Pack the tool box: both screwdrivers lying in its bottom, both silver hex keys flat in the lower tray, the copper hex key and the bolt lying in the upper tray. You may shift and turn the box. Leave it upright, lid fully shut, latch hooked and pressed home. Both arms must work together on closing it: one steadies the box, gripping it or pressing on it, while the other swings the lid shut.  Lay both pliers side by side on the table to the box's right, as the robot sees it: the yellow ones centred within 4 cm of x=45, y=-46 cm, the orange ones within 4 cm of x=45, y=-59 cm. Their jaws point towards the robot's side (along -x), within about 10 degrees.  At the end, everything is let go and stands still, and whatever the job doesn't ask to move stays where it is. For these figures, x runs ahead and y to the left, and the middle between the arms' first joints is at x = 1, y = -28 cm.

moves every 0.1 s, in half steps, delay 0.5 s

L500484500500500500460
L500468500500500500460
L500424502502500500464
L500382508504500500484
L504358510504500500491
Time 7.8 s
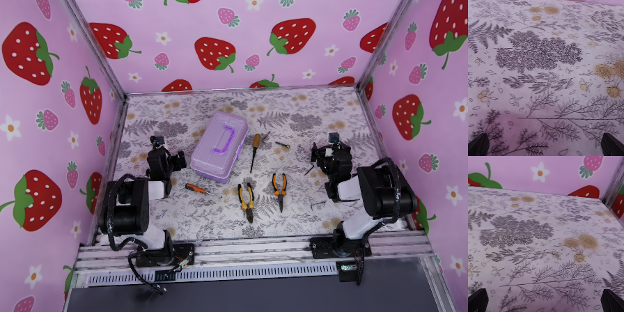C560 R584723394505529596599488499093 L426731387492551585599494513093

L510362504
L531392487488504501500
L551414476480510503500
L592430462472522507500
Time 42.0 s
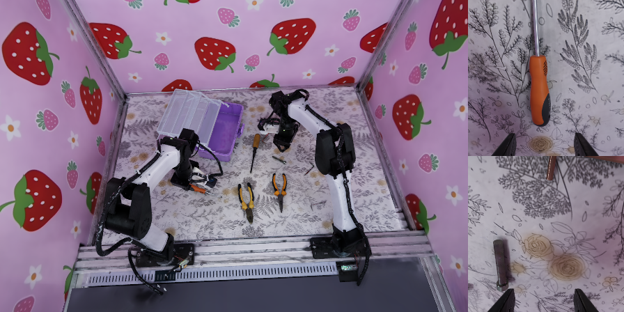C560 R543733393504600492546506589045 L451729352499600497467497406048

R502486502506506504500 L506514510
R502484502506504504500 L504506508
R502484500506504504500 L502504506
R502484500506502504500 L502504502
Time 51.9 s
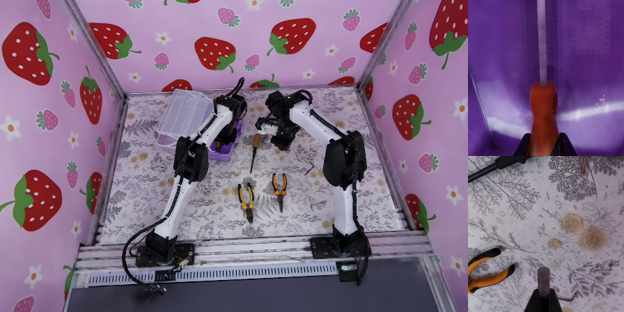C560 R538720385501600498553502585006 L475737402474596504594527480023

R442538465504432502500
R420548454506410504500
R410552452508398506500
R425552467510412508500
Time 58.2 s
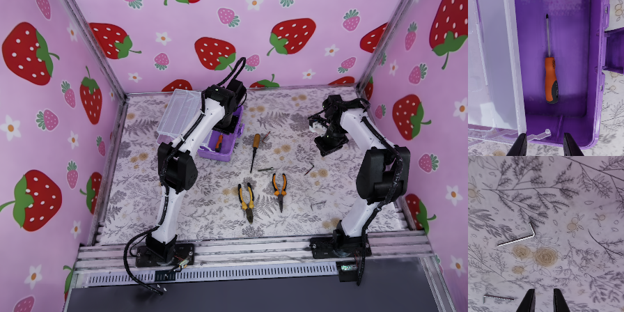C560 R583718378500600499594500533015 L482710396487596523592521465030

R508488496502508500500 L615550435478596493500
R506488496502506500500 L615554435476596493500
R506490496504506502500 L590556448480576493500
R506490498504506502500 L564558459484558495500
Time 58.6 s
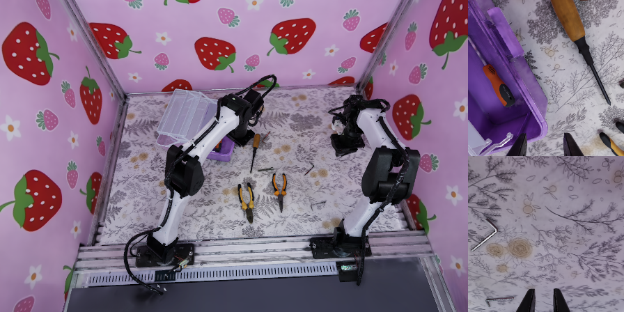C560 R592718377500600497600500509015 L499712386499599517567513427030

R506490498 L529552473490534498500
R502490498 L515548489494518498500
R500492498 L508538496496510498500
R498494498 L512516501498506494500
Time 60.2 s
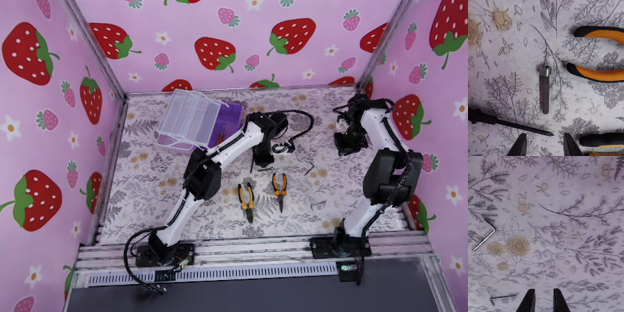C560 R593716376499600499600501505015 L520727373509600499514498401030

hold
hold
hold
hold
L512508501500502500494
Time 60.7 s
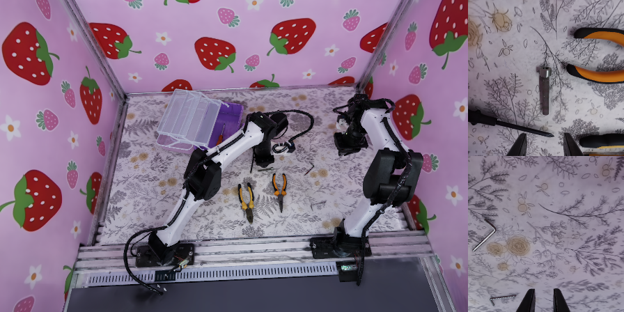C560 R593716376499600499600501505015 L521728373509600499514498401030

L524516503500502500494
L528532503500502500491
L524544497498502502494
L512546495
L506544498
L502538500
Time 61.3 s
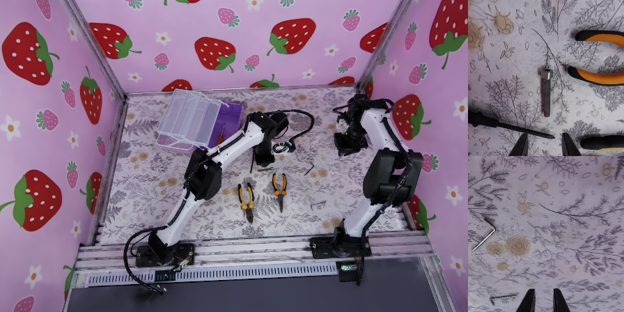C560 R593716376499600498600501505015 L522728374510600500513499401025

L498534498
L500526500
L498526498
L496528498
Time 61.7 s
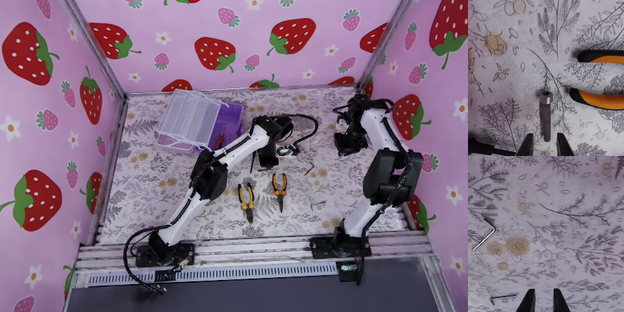C560 R593716376499600498600501505015 L526734374509600500512499401019

L496528496
L496518498
L496512498
L496508496
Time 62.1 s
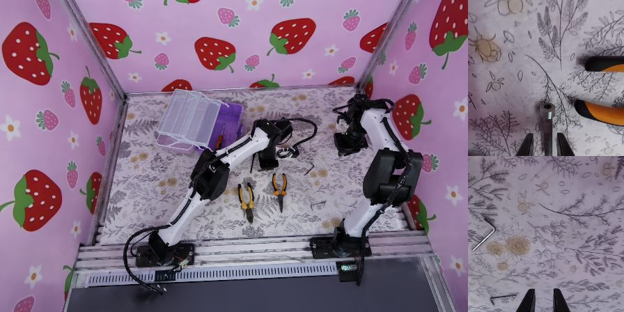C560 R593716376499600498600501505015 L526739374509600500511499401019

L494508494
L492508494
L492508494
L494506494
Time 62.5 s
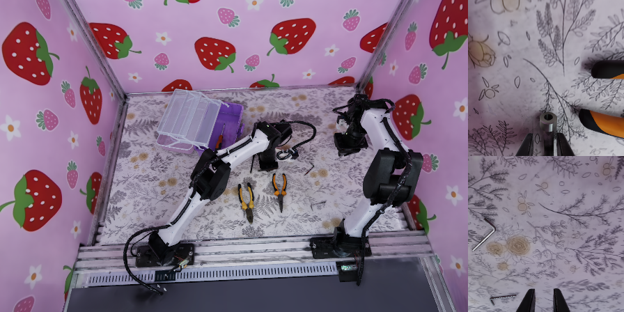C560 R593716376499600498600501505015 L526741375510600500511499401019

L498498498
hold
hold
hold
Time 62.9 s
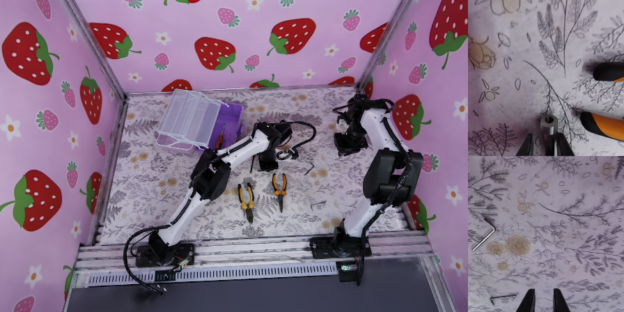C560 R593716376499600498600501505015 L526742374509600499511498401019

hold
hold
hold
hold
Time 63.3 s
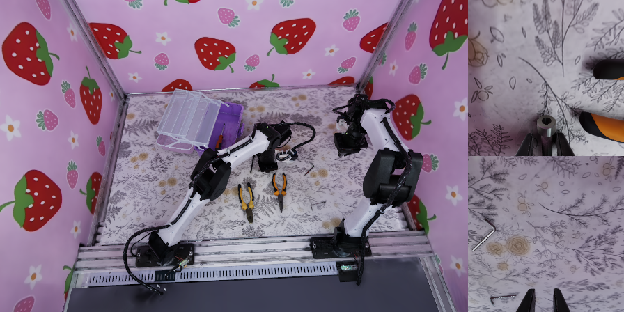C560 R593716376499600498600501505015 L525742374509600499512498401019

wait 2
L498500500500502500494
L498504500500500500494
L498504498500502500491
L498504498500500502492
L498504498498502502494
L498502498498502502495
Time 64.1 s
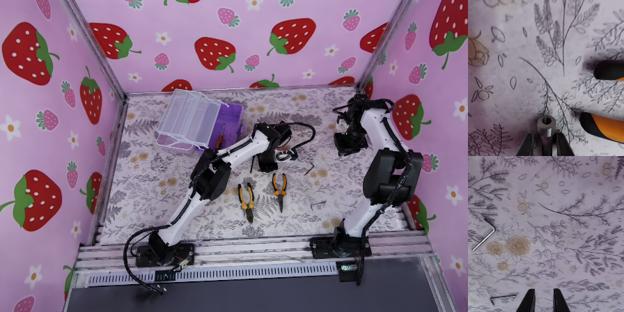C560 R593716376499600498600501505015 L526742374509600499512498401018

L498502498498502502495
L498502498498502502495
L500490498498500502504
L500478500
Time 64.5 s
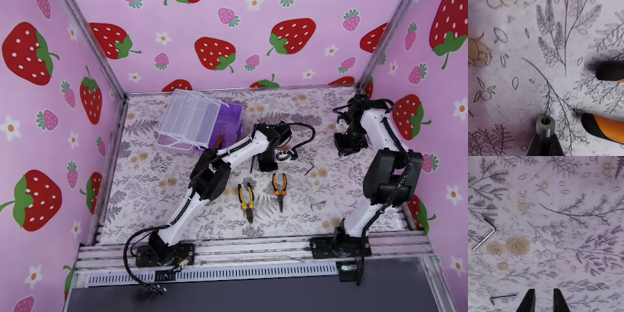C560 R593716376499600498600501505015 L526743374509600500512499401007

L504442502504500494500
L506412504508502490500
L504390502511502486500
L510362506515500483500
L512368509517500481500
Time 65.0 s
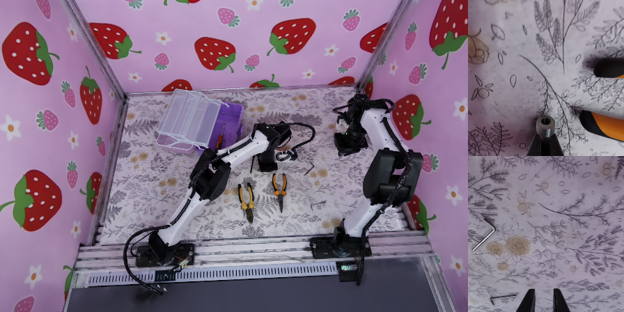C560 R593716376499600498600501505015 L525741373508600499512498401006

L510392508515500483500
L504434502508502490500
L504462502504502494500
L506472504504502494500
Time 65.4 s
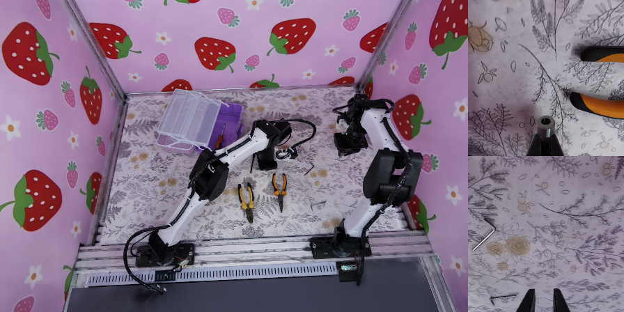C560 R593716376499600498600501505015 L524736373508600499512498401006

L508476506504500494500
L508478506504500494500
L510478506504500492500
L510482506504500494500
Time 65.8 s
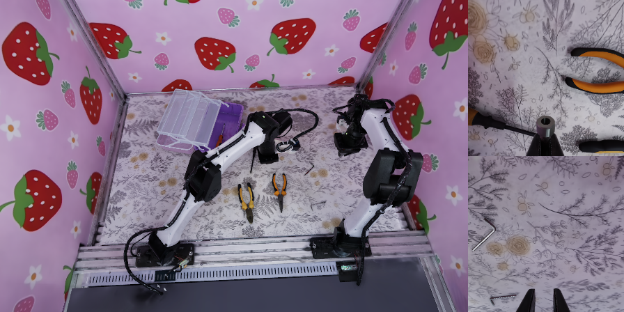C560 R593716376499600498600501505015 L525723374514599504513502401006

L506486504504500494500
L506488504
L504490504
L502492502
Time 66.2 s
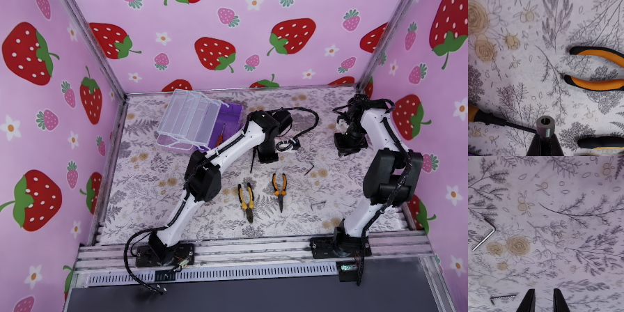C560 R593716376499600498600501505015 L525721374514599505513503401006

L500494500
hold
L498504498
L498506498
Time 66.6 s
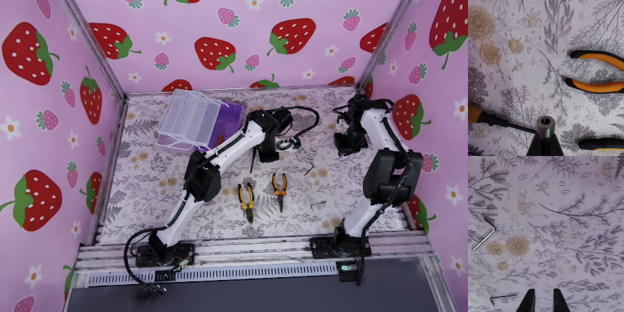C560 R593716376499600498600501505015 L526720374516599506513504401006

L498504500
hold
hold
hold
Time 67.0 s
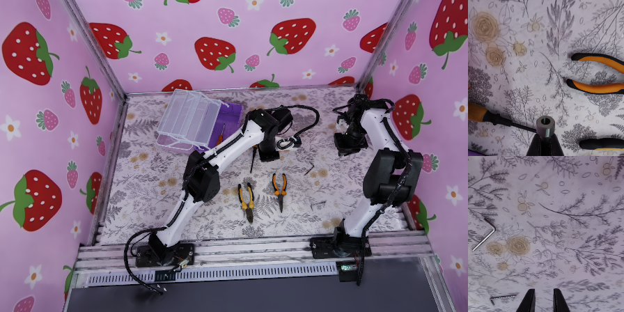C560 R593716376499600498600501505015 L526719374517598507513505401006

L500484500502500498500
L500470502504500496500
L471452515506488492500
L441438529508476490500
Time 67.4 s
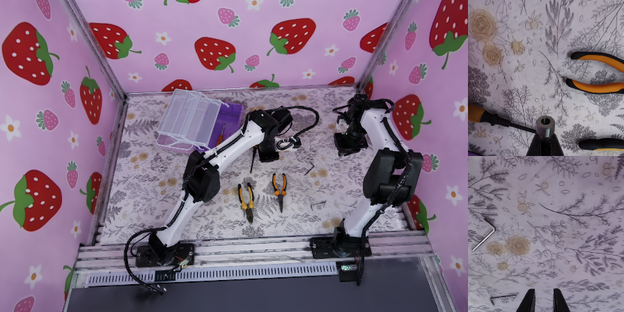C560 R593716376499600498600501505015 L526720374517598506513504401006

L402438548509458488500
L375448568506444490500
L364464578504438490500
L368476576504436492500
L373480570504438494500
L373476570504438492500
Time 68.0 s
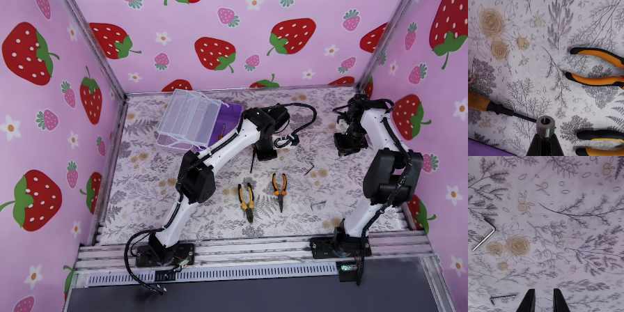C560 R593716376499600498600501505015 L519712375520597510519506402006

L371472570506438492500
L369474568506438494500
L365474568504436494500
L365474568504438494500
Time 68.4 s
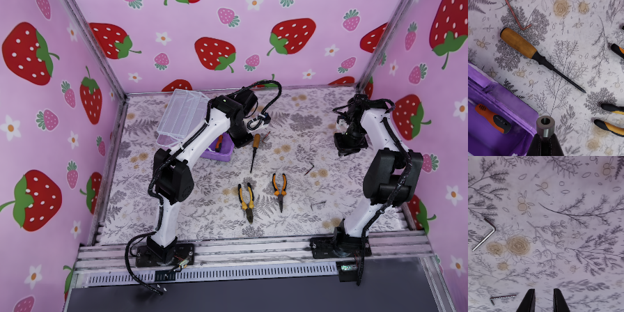C560 R593716376499600498600501505015 L496705386520596518550506413006

L363468572506438494500
L361464572508438494500
L373478564504442494500
L383498559498446496500
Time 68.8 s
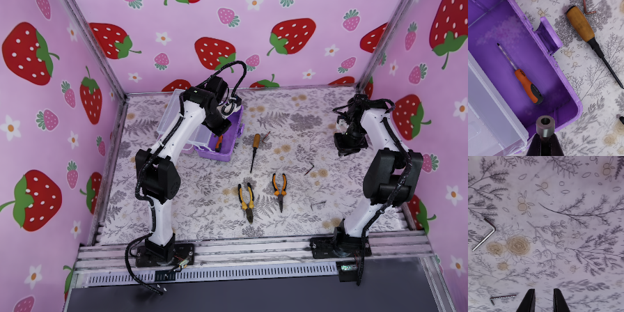C560 R593716376499600498600501505015 L476700396517595527574505433006

L414538544484458499500
L439566531474468503500
L465598514460480504500
L480618501450488508500
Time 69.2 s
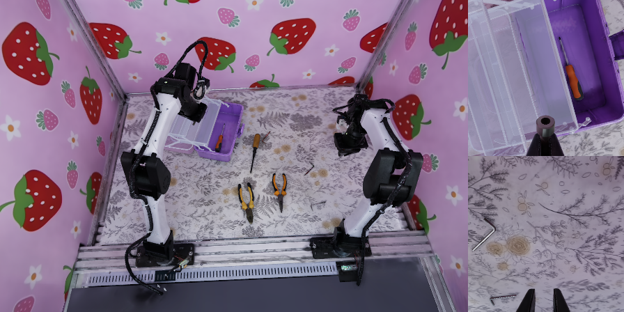C560 R593716376499600498600501505015 L454690406513591539591505459006

L482618495452492508500
L485614485456494508500
L483594477466494506500
L485576483478494505500
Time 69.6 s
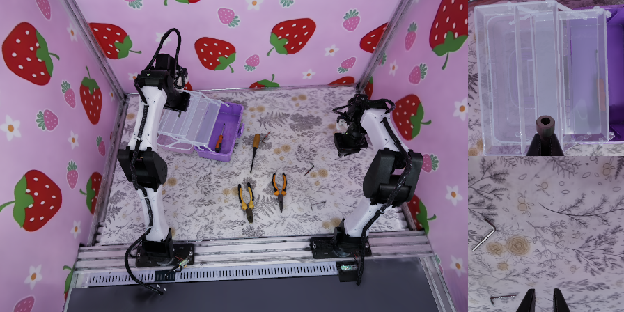C560 R593716376499600498600501505015 L444692413508593536597501475006

L484558491486494505500
L486530499496496504500
L486500509506496504500
L486494507504496504500
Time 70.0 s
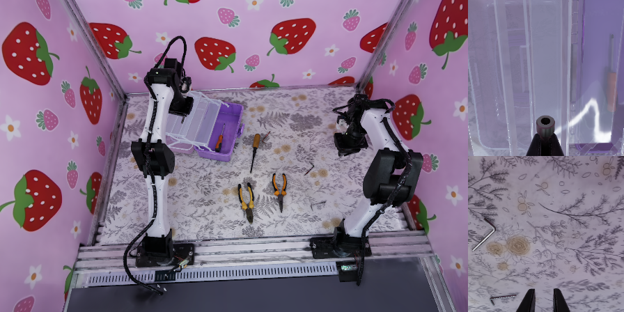C560 R593716376499600498600501505015 L444706413506598519597498476006

L486496505502496504500
L486500503500496504500
L488504501
L490506500
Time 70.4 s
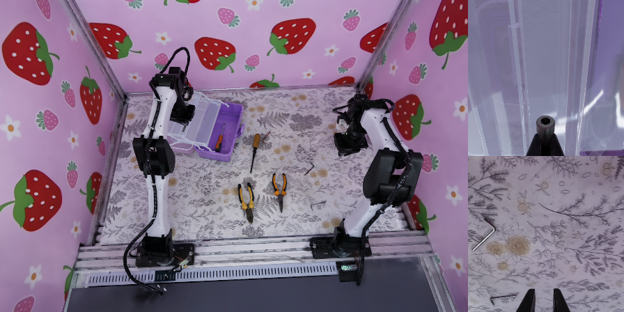C560 R593716376499600498600501505015 L443714411506599511597497477006

L492508498
L494510498
L498514496
L500514498
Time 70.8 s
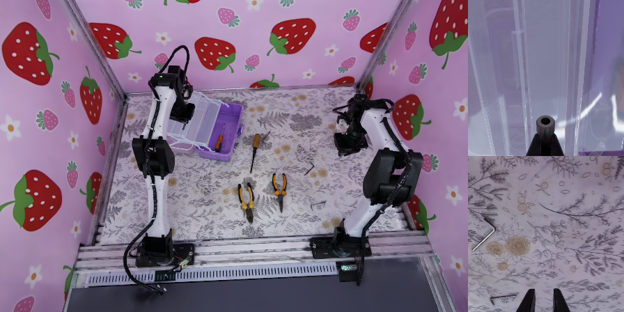C560 R593716376499600498600501505015 L443712412505599514597498477006

L502514498
L502512500
L500512500
L502508500
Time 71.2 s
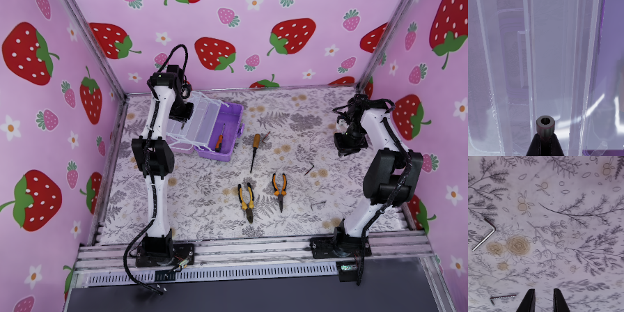C560 R593716376499600498600501505015 L442711412504599514598499478006

hold
hold
hold
R492504498500506494514 L502500500500500500514
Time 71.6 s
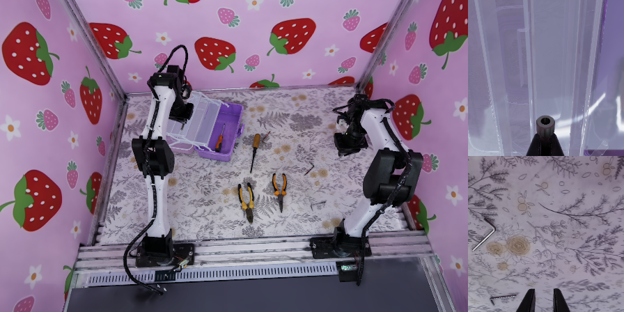C560 R593716376499600498600501505015 L442712412504599513598499478006

R484506495502512490514 L500500500500500500509
R462514488507528474508 L500500500500500500505
R445516483516542463500
R431514483532558455500 L500472500508500498500
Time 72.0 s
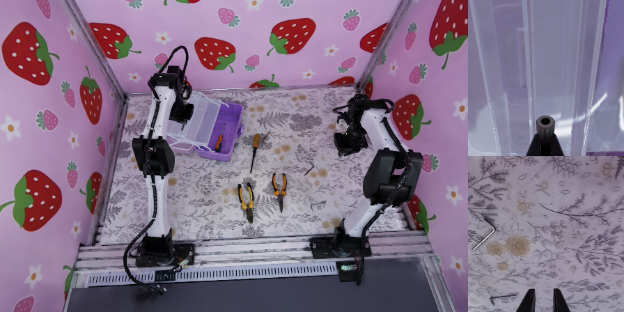C560 R593716376499600498600501505015 L442713412504599513598499478006

R433512487546572452500 L500442502516500499500
R438514493562580455500 L506404502532500497500
R440514497574582457500 L510368502550500496500
R446512502585578472500 L538362500552500496500
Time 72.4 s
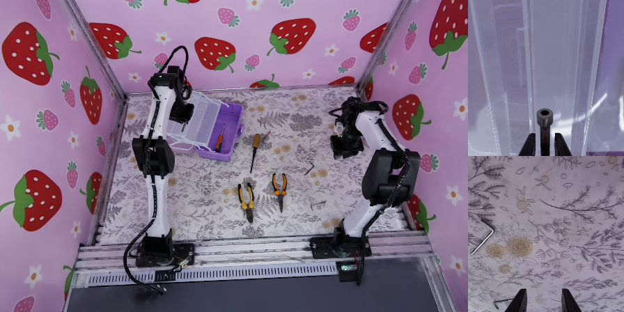C560 R587720373508600496600492498029 L442713412504599513598499478016

R448504506597570484500 L566374505550498496500
R459498512594560494500 L612426507538500498500
R463490516588552500500 L640482494522498499500
R475484523570540501500 L651506487514496499500
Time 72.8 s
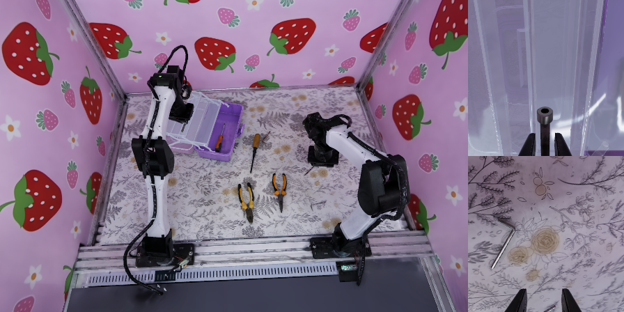C560 R573726366532594508591472470029 L442709410504598517598499478016

R485482521556532501500 L647500489516492497500
R497486518538522498500 L640492492520488495500
R503490512524514495500 L638500494518486495500
R508494510514506493500 L640512494516488495500
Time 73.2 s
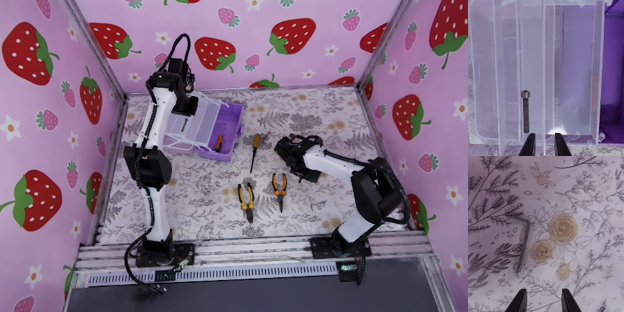C560 R564730363544584531578482440029 L456697409505594533597503477016

R506494508510502492500 L644516496516488495500
R506494506508500492500 L634520500518488493500
R506494506508500492500 L624520502520488491500
R506496504506500492500 L586542504510488496500
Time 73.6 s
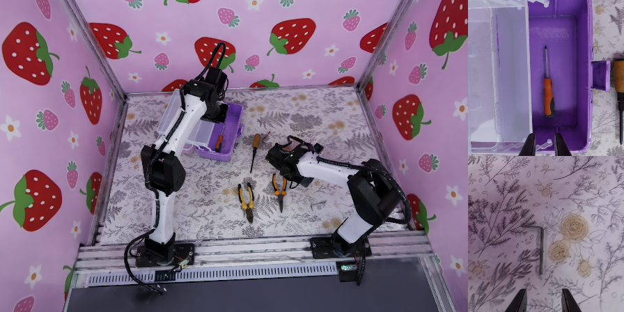C560 R561729365546578541569497428029 L481699404506593537597503477016

R504498504504500494500 L560562511502490504500
R502498502 L529576515496492508500
L510584510491494512500
L500564502492496510500
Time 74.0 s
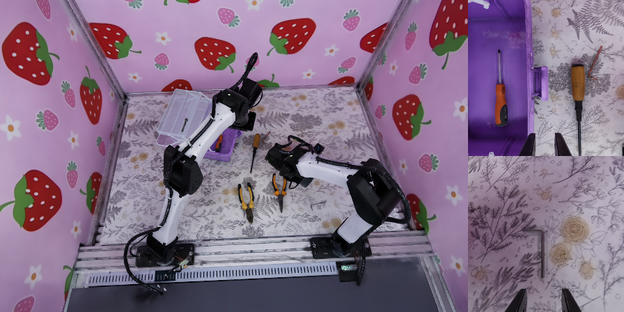C560 R562728366547577543569498427029 L501705401506592539597503478016

L500540502496498508500
L502512504
L502494504
L502486504
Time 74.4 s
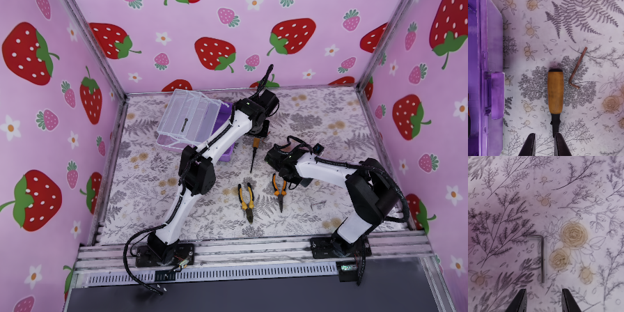C560 R562728366550575545568498427029 L511717401502593537598505481016

L502488504
L502488504
L502488504
L502490502
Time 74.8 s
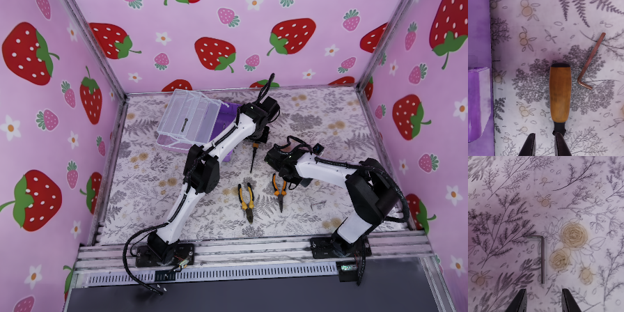C560 R562728366550574545568498427029 L511726400498595532598508481016

L502494500
L502494500
L502494500
L502494498
L502496500
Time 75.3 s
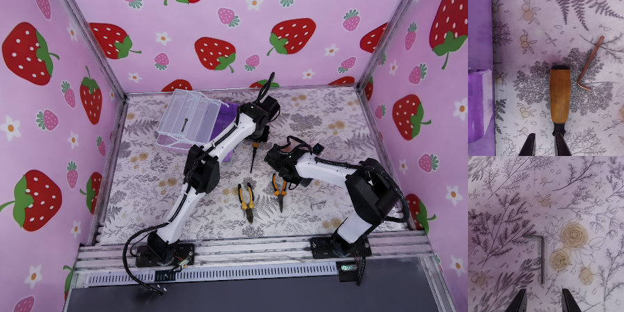C560 R562728366550574545568498427029 L511725401498594533598508482016

L502496500
L502496500
L500496500
L500496500
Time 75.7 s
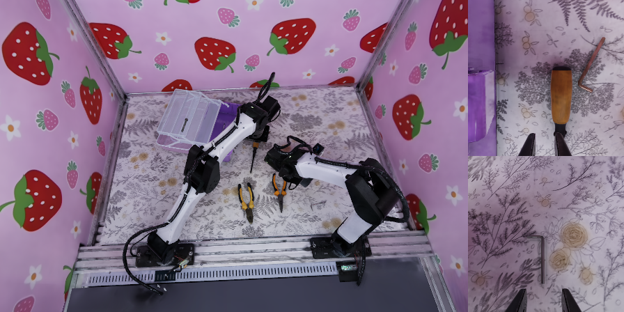C560 R562728366550574545568498427029 L511725401497594534598509482016

hold
L500496500
R508504508 L500496500500500498534
R517508519 L500496500500500498534
R533516532 L514510511508502500519
R546522542 L527522519514502501500
R540534536 L525538517514502503500
R523544529 L521552515510502502500
R505548518500494502500 L508558510
R501548512 L501550512
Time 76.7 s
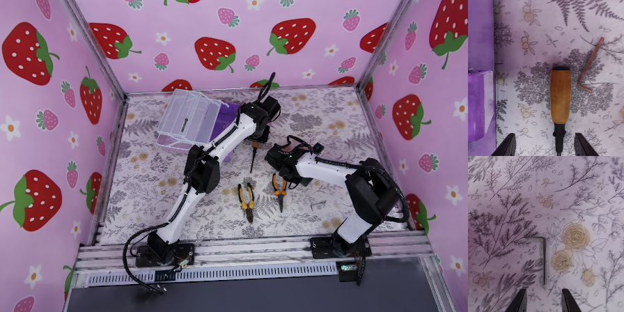C560 R564728368549574545568499427029 L511725401498594534598509482049

R500538508 L501542512
R500532508 L500538510
R500528506 L500536510
R502528504 L498536508
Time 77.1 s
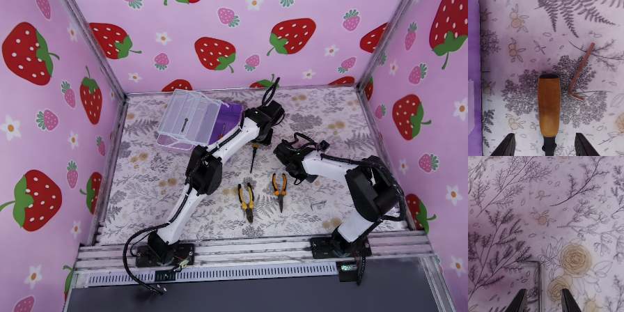C560 R569734372551574544568497427029 L514731402497592538597511481049

R504530502 L500526508
R504530502 L498520506
R504524502 L498514506
R504516502 L496516504
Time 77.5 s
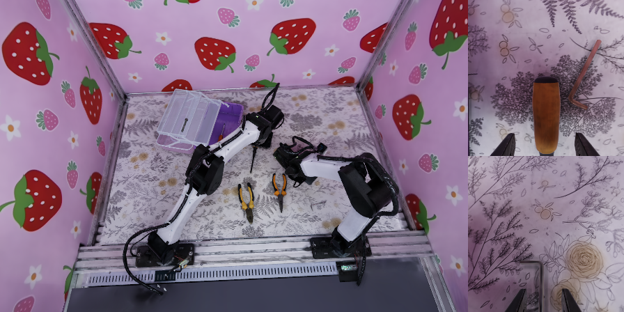C560 R569738373550574545569498428029 L514736402497592539598511481049

R504510502 L496514504
R506510500 L494514502
R506510498 L494514502
R506510498 L494514502
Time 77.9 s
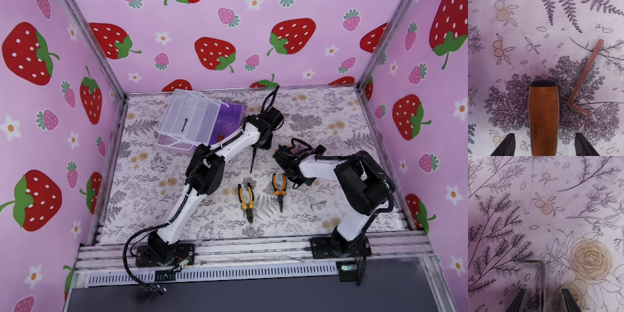C560 R569741373550574546569498428029 L515737403498592540598510481049

R506510498 L496512502
R504508496 L496512500
R502508494 L496512500
R502508492 L496512500
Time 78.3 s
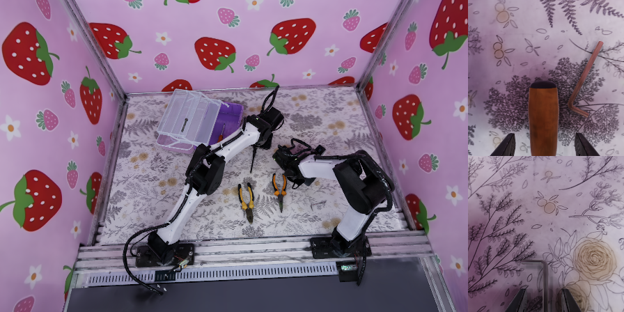C560 R569741373549574546569499428029 L515737403498591540598510481049

R502508492 L496512500
R502508492 L498508500
R502508492 L500504500
R502508492
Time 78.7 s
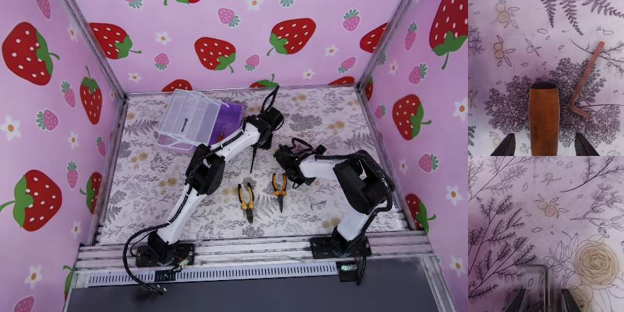C560 R569741374549574547569500427029 L515737403498591541598511481049

R502508492
R502508492 L500496500
R502508492 L500496500
R502508492
